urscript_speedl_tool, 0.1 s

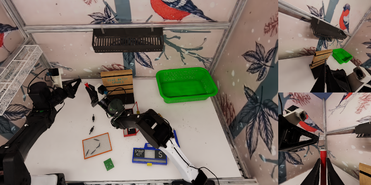R -266 617 541, -72 -42 55, 59 3 80, 13. L -302 559 536, 53 8 85, 81 -35 -47, 4. Camera 876, -1 77 63, 100 1 0

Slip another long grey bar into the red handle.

speedl(in_tool([0.000, 0.000, 0.000, 0.00, 0.00, 0.00]), a=5) # right
rq_move(255) # right
speedl(in_tool([-0.044, -0.023, 0.023, -0.07, -0.03, 0.00]), a=5) # left
rq_move(255) # left
